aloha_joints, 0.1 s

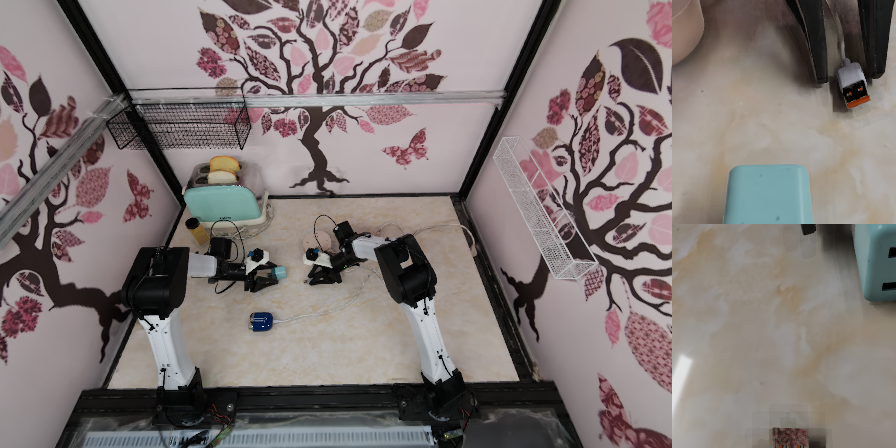R joints 26 135 89 -30 -56 -63, 359 25 14, -23 81 -53, 97 19 -13, 23. L joints 0 120 58 -6 64 65, 375 153 23, 16 -90 -41, -98 -18 0, 55. Camera -123 -56 869, 64 0 -77, -2 -100 -1
[0.007, 2.089, 1.014, -0.106, 1.123, 1.134, 0.62, 0.449, 2.348, 1.562, -0.516, -0.983, -1.098, 0.26]

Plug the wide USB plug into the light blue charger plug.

[0.007, 2.089, 1.014, -0.106, 1.123, 1.135, 0.17, 0.449, 2.348, 1.562, -0.516, -0.983, -1.098, 0.00]
